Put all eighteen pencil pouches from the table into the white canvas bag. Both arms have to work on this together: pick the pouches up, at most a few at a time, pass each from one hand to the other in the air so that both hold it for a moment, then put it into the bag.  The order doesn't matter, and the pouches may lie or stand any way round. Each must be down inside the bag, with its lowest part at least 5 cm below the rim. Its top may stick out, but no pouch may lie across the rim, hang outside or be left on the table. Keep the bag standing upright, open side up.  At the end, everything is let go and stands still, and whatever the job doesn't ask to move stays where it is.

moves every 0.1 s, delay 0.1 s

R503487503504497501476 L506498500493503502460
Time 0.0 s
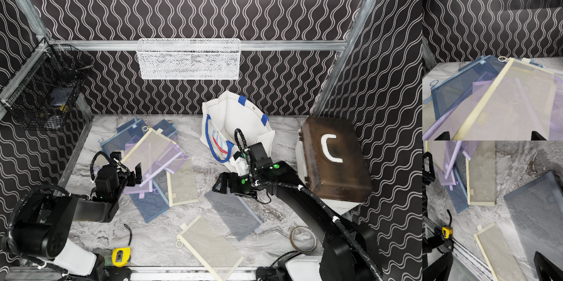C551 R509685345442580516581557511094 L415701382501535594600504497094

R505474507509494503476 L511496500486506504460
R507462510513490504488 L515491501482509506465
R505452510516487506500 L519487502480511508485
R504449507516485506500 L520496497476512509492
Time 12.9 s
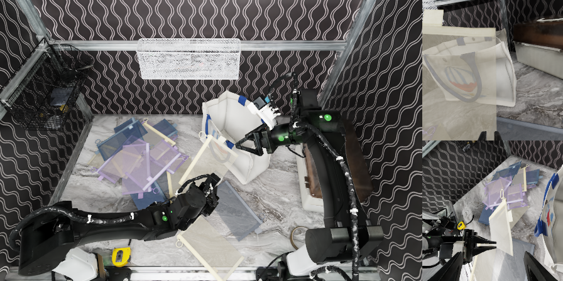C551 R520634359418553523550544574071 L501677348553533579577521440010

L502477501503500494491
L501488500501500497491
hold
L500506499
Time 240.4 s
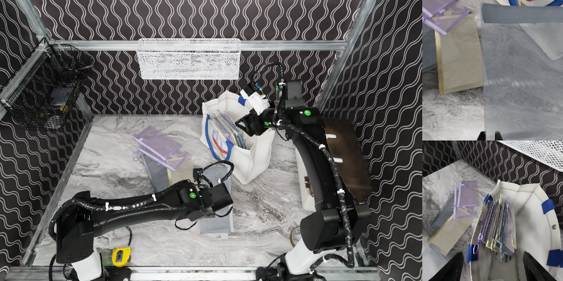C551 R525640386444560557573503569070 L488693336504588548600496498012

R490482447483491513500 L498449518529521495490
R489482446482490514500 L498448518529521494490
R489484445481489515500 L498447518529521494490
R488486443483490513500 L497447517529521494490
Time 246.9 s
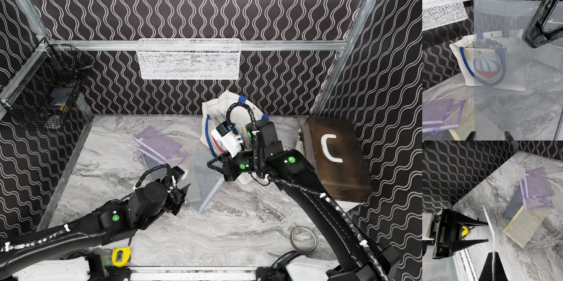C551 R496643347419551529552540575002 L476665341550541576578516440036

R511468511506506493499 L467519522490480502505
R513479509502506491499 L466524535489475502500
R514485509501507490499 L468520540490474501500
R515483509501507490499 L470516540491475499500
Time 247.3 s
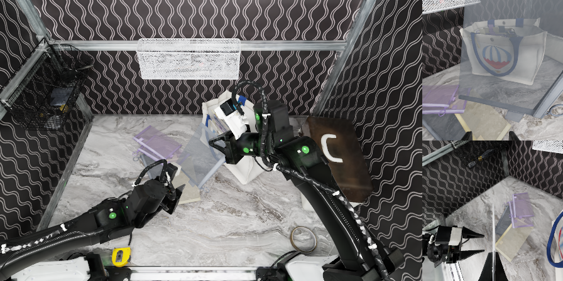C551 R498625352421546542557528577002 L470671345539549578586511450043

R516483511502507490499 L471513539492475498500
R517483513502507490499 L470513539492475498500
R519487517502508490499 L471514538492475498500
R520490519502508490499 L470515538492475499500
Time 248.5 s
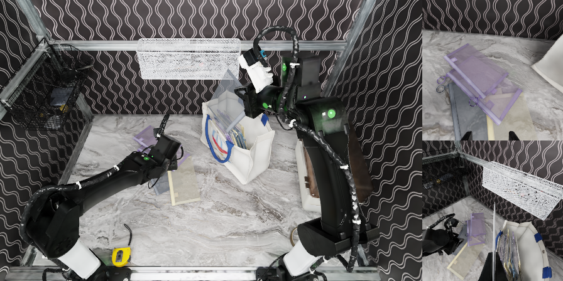C551 R515601375442539572577497564002 L454688382492572569599498513043

R521512533503502494499 L464521528489476502500
R520509534504502495499 L463522527489478503500
R519507534505501496499 L463522526489479503500
R518507535505501496499 L465522526489480503500
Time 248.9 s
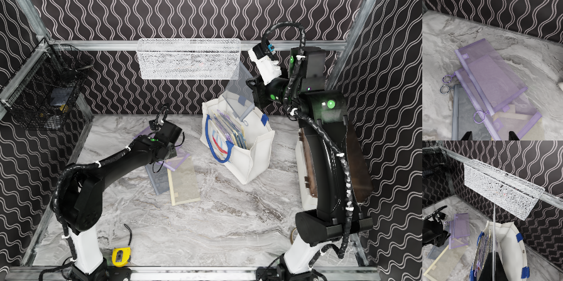C551 R524602386449537578581489558002 L448694395480578559594498535043

R517507533505501496499 L467522523489481503500
R514506529504500497499 L469520517489483503500
R511505524503500497499 L471518511489485503500
R506505515 L475513502491489504500
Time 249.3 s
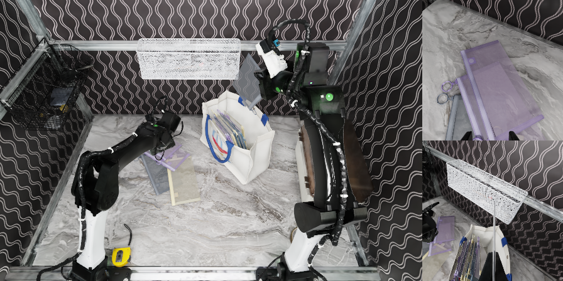C551 R530603397454533582583482553002 L443699406472582550587499550043

R501506508 L477511499491490504500
R499508503498497500499 L478511498491491504500
R498509502497497500499 L479510502492491504500
R498511502496497500499 L477512500492491505500
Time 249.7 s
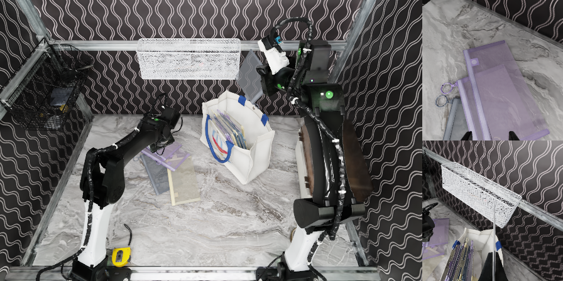C551 R532601399455530584583479552002 L441701409470584545583500556043

R498513501495498500499 L477512498492492505500
R498513501495498500499 L477511497492493505500
R499512501496499500499 L478510498492493505500
R500510500496499499499 L478509498493493505500
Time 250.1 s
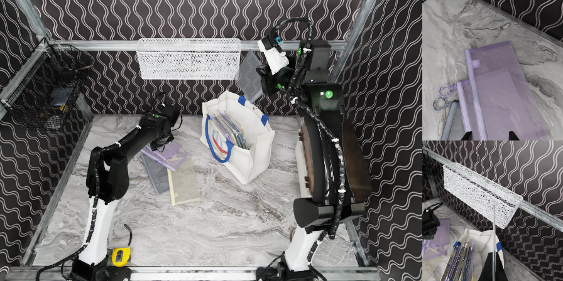C551 R531602399453531583582480554002 L440703412468586541580501560043

R500508500497500499499 L480508496493494505500
R500504500 L480508492493495505500
L482507491494496505500
R500498499 L482506491495497505500
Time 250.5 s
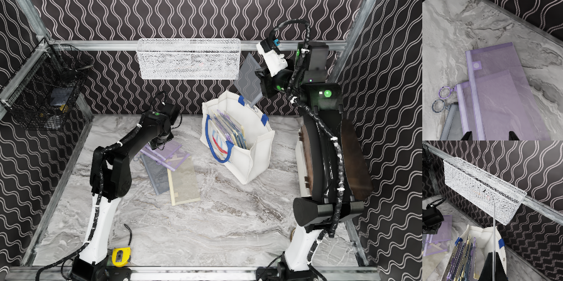C551 R531605400453534581581481555002 L439704413467586538578502562043

R500497500 L482506492495497505500
R501497500 L482506492495497505500
R501497500 L484505493495497505500
R501497500 L488505494496498504500
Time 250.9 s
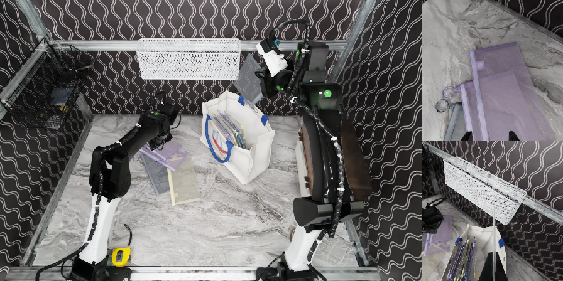C551 R531605400453534581581481555002 L437704413466587536577504563043

R501497500 L493504497498499503500
R501497500 L498501499
hold
hold
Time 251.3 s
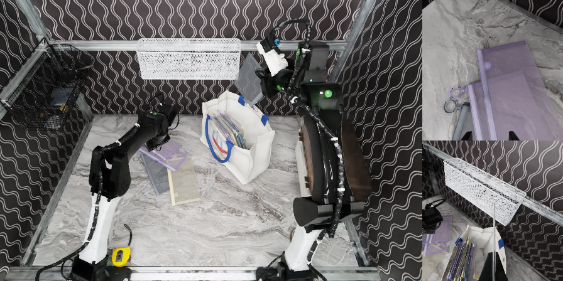C551 R531604399453534582581481555002 L434705411463587533576508564043

hold
hold
hold
hold
hold
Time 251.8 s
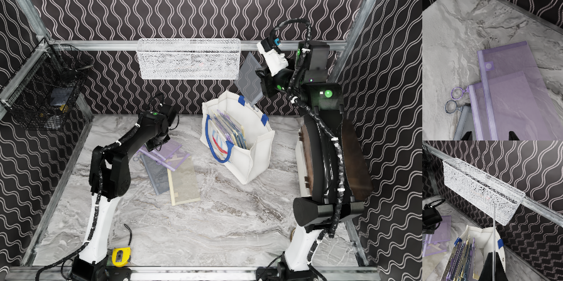C551 R532604400453534582582481554002 L434705411462587533576509564043

hold
L501499501
L501499501
R498513504498500499499 L497511502501501495480
R496526508495500498499 L492523503501501490480
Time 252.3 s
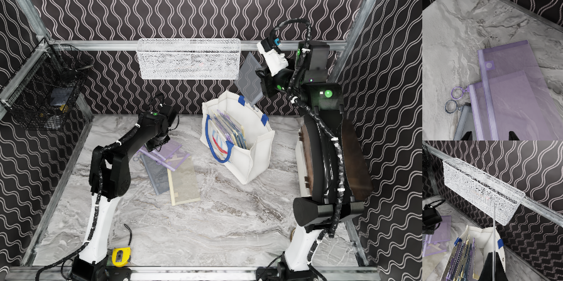C551 R532604400453534582582481554002 L434706411462587533576509564038

R495538511493501497499 L491527505501501490490
R494538510494501496499 L493515513504501491500
R492533509496500496499 L500505515506502492500
R492527507498500496499 L504508509503502495500
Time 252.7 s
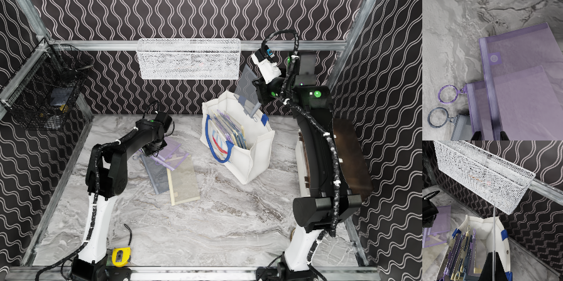C551 R531618404456544578582484555002 L430716411466589531576506565024

R492526507499500496499 L504512504501502496500
R492529508498500496499 L504514503500502496500
R492530507497500496499 L503519501499502497500
R492530508497500496499 L502524499498502497500
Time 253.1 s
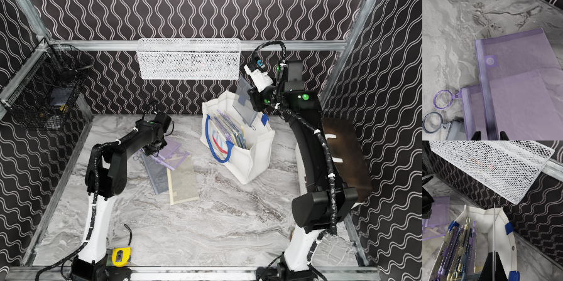C551 R529629407458551575581484556002 L430717414467587535576502565024

R492534509496501495499 L502523496497502497500
R492540510495501495499 L502523494495503497500
R493545511494500495499 L503523492493503497500
R494546511494500495499 L503523491493503497500
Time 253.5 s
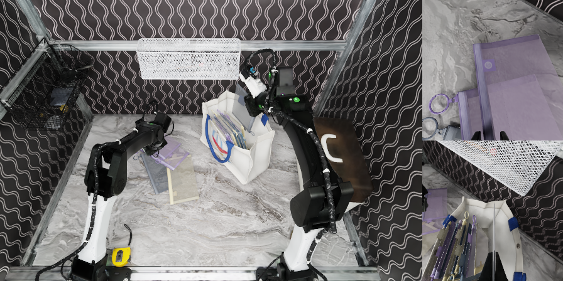C551 R527639409461556573581483556002 L430718415467586539575499566024

R494545510494500495499 L503523490492503496477
R493544508495500496499 L503523490492503496477
R493541507495500496499 L501521489492502498490
R494539506495500496499 L501520489492502498491
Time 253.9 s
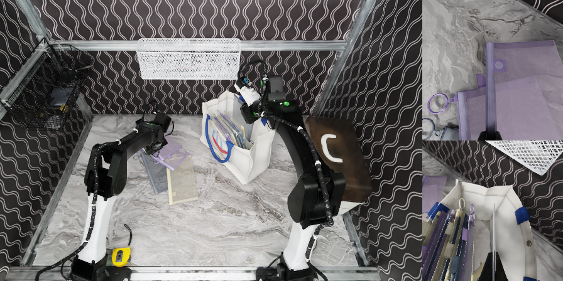C551 R527652411465563569581484557002 L431718416468586540576497565010

R494535507496500496499 L501506489492502498491
R494534505496500497499 L501492489492502498491
R495525503498500498524 L502478487492502498491
R496516501499500499524 L503465487493502498491
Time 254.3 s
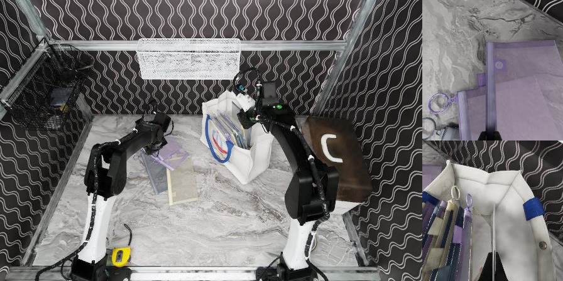C551 R526662413467568566581484557005 L431717415469587539576499565010

R496508500500499499517 L507455486496501499491
R496505499 L509447486
R498495491501498502500 L513444485506504500491
R501484483503498504500 L517440483513508500491
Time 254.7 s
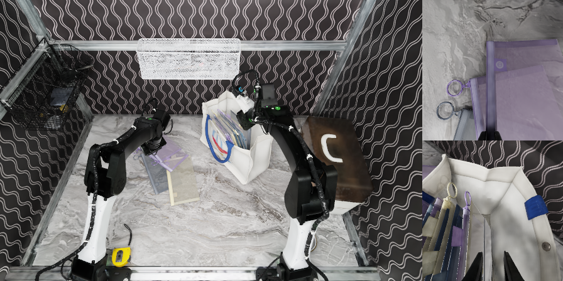C551 R526664414468568566581483556025 L431714410469591529577506564010

R503472474505497505500 L521438480520513500491
R505455470509496508500 L524438484527516500491
R503447466510495510540 L525441490531517500491
R502452464508495510540 L526443495533518500491
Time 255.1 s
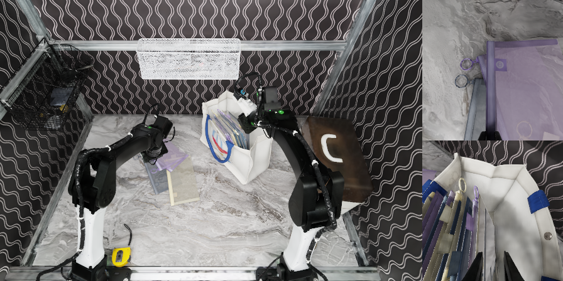C551 R527660408465565567580484557034 L436707396473589537585503553010

R496466459501493511526 L526443497534518500491
R491478456495492511506 L527442497535518499491
R489487452490491511500 L527440496536517499491
R488492448488492512500 L528439496536517498491
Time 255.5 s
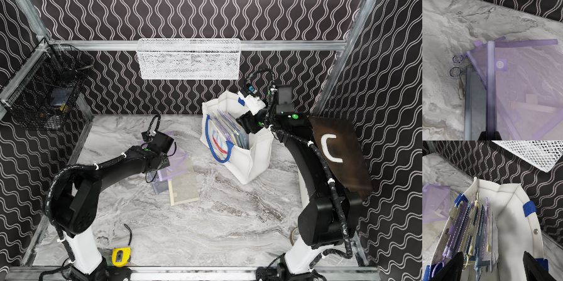C551 R527648398457559569578487561069 L442703386483580558594497533010

R488494445487492512500 L528438495535517498491
R488494444487492512500 L528438493535517497491
R487492444487492512500 L528437491535517497491
R487493445486491512500 L528437489535517496491
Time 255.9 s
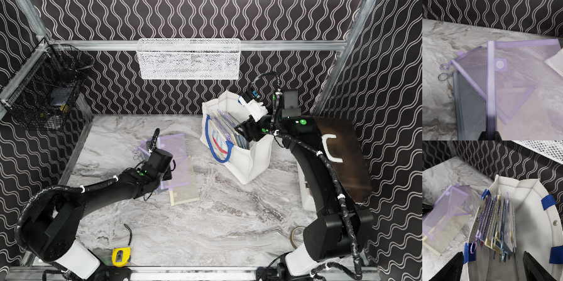C551 R524645385448560560575499566069 L449699377496566575599494511010

R487494444486491512500 L528436488534517495491
R487494444486491512500 L528435487534516494491
R486494443485492512500 L529434485534516494491
R487493443485492512500 L529435483533516494491
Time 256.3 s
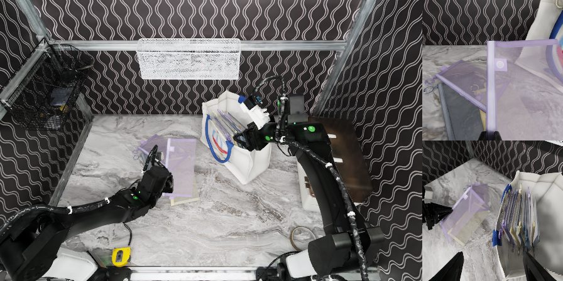C551 R522642373439560551570511571069 L456694368513550586599496488010

R486493442485491512500 L528435481533517493491
R485495441485491512500 L526434480532517492491
R484494441485490512500 L526434478532517491491
R484494442485491512500 L528434476531518491491
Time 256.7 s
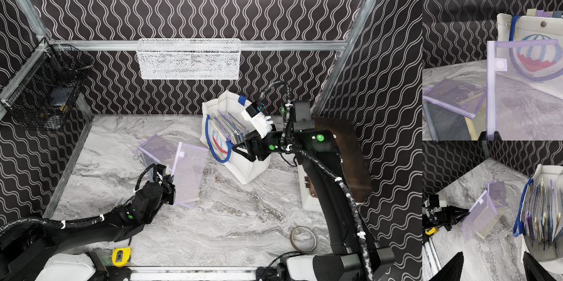C551 R519639359431558542564523573069 L462689360530534589595503468010

R488496456488493510500 L522439484525513490491
R489497459488493509500 L520441485524512489491
R490497462488494509500 L518442485523511489491
R490497461488493509500 L518446481522512490491
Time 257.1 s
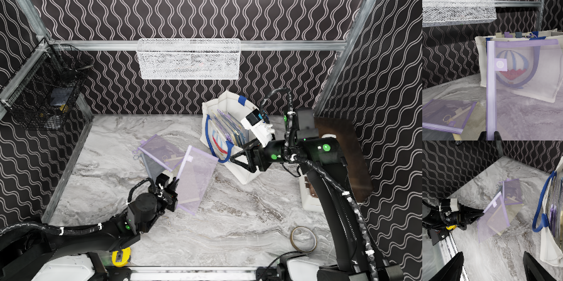C551 R516637349424556534558533575069 L468684354543520588588510454010

R492497467490495507500 L514450486518509489491
R494498475492496506500 L511449488517508488491
R495500481493497504500 L510451489516507488491
R496501485494497504500 L510453488515507489491
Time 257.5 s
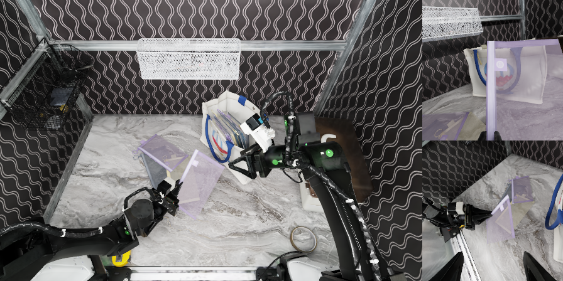C551 R515636344421554529554538575069 L471681350552512585583515447010

R497501486494497503500 L509454489514506489491
R497501486495497503500 L508455490513506489491
R497501487495498503500 L507456490513506489491
R498501489496498503500 L506457489513506489491
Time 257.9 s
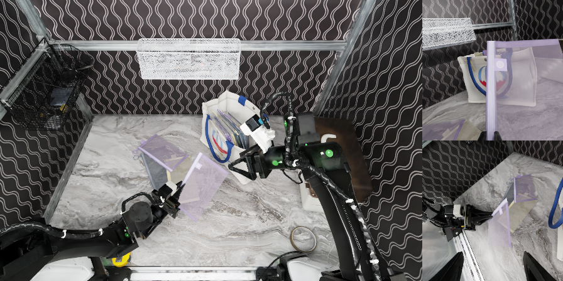C551 R515636342420554527553541574069 L474679347557508582580519443010

R498499492497499502500 L506458490512505489491
R499499496 L504459492511504488491
L503460495509502488491
L502461496508501488491
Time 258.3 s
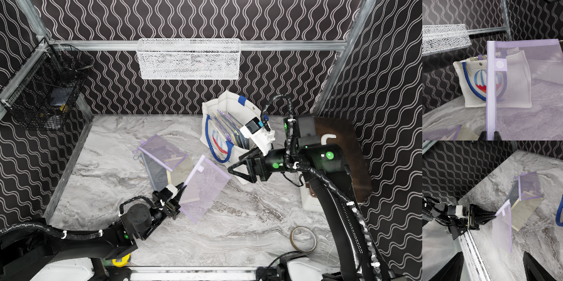C551 R514636340419553524551544574069 L475678345560505580577521440010

L501462497508501488491
L501462497508501488491
L500466498507500489491
L501475499505500492491
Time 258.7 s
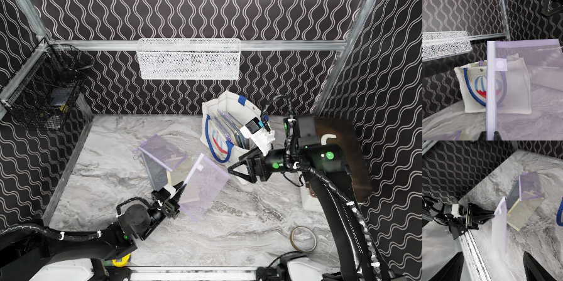C551 R514636340419553524551544574069 L475674345561499579578520440010

L501484500503500495491
L501491502
L501495502
L501498501
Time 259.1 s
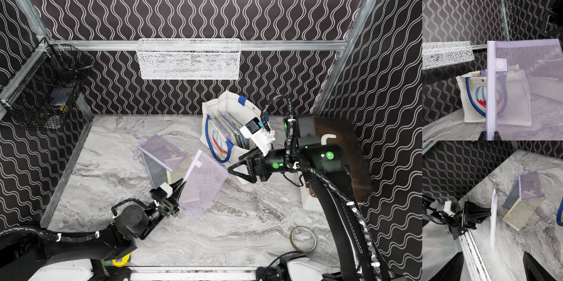C551 R514636340419553524551544574069 L475669344561493579579517441010

hold
L500502501
L500502501
L500502500
L500502501
L500503501
L500502500
L500503500
L500502500
R488507504 L500502500
R476515508 L500502500
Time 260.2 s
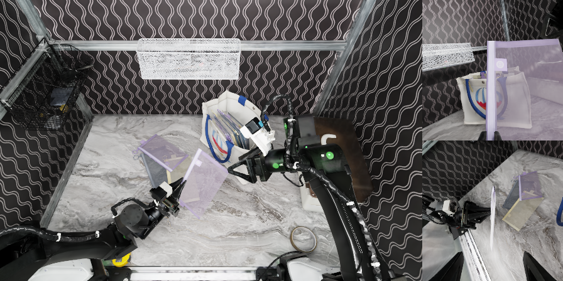C551 R514636340419553524551544574069 L476668344561492579579517441010

R467522511 L500503500
R467522517502503500500 L500502500
R467519521504504500500 L500502500
R466518523504505501500 L500502500
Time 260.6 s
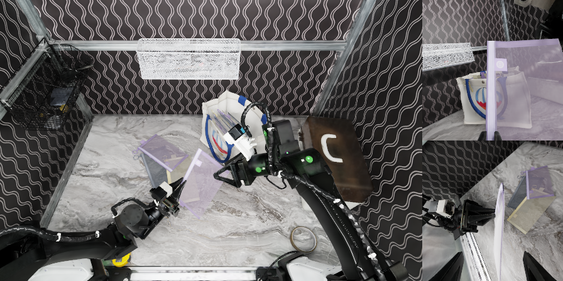C551 R503644340418554519548546575069 L476668344561492579579517441010

R476512521503505501460
R488506517503505501460
R497499514503505501460
R499498509503503500470
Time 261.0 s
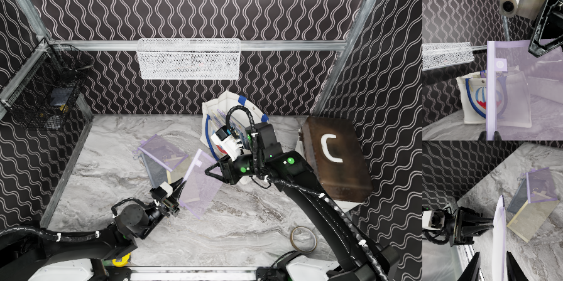C551 R496648344418554521549545574026 L476668344561492579579517441010

R500500506502502500479
R499500503
R499500503
R499500503
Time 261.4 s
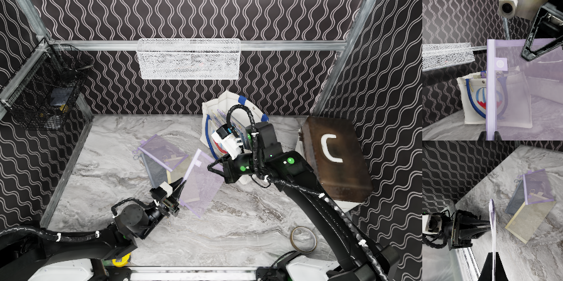C551 R497648345419554524551546573002 L476668345561492579579518441010

R499500503
R499499503
R499499502
R499499502
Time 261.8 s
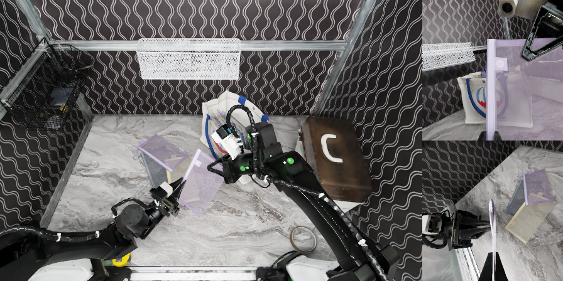C551 R496648345419553524551546573002 L475668345561492579579518441010

R500499502
R500499502
R500499502
R500499502 L501500500500501500524
R500499502 L501500500500501500524
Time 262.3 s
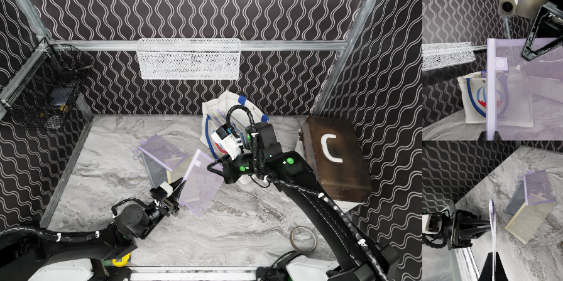C551 R496648345419553524551545574002 L475668345560492579579518441012

L501500499500501500519
R501503497496501499499
R502504496495501499499
R502504496495501499499
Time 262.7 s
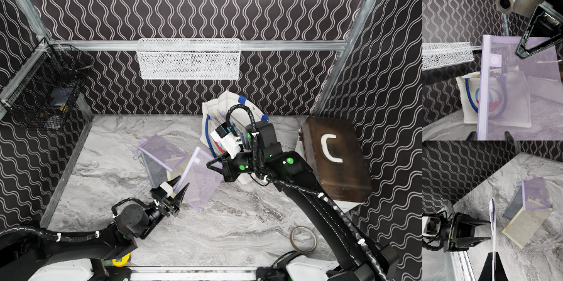C551 R496647346418551526550541576002 L476668344561492579578517440033

R504490500498503498499 L490502490
R507477505502505497499 L481504480
R509463509506506497499 L475508485496495500507
R510455511509507497499 L475512496492490499507
